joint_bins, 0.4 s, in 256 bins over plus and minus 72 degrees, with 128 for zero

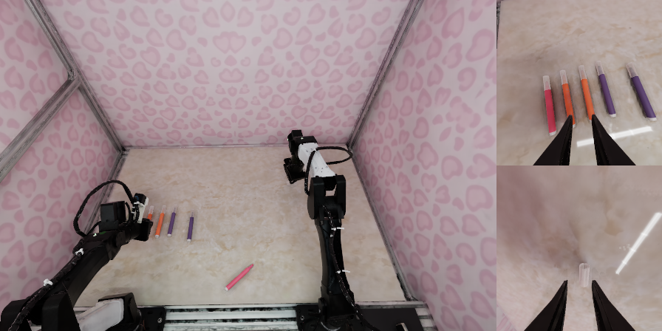R joints 5 146 134 -70 -3 82, 520 -249 34, 12 6 -99, -97 -23 -13, 35. L joints 7 65 30 -17 9 15, 292 309 80, 62 -9 -78, -18 -98 -3, 29. Camera -114 -58 881, 64 0 -77, -2 -100 -1

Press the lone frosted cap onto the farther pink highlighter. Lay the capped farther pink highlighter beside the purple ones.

128 128 129 127 128 128 98 75 116 124 118 113 104 80
